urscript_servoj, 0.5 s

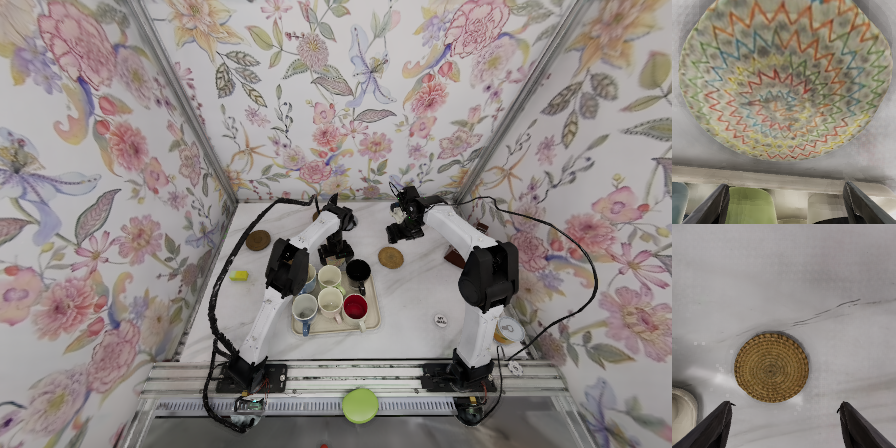R joints 15 117 103 -62 0 -1, 434 -189 112, 23 6 -97, 26 -96 0, 78. L joints -31 143 130 -86 10 -46, 366 55 37, -22 -6 -97, 27 -96 -1, 78. Camera -62 60 793, 64 0 -77, 0 -100 0
servoj([0.2676, 2.0428, 1.7914, -1.0764, -0.0052, -0.0105]) # right
rq_move(46) # right
servoj([-0.5488, 2.5028, 2.2602, -1.4956, 0.1681, -0.7993]) # left
rq_move(48) # left

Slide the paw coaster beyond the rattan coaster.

servoj([0.2676, 2.0438, 1.7914, -1.0764, -0.0052, -0.0105]) # right
rq_move(45) # right
servoj([-0.5430, 2.5281, 2.1558, -1.3573, 0.1625, -0.7929]) # left
rq_move(47) # left
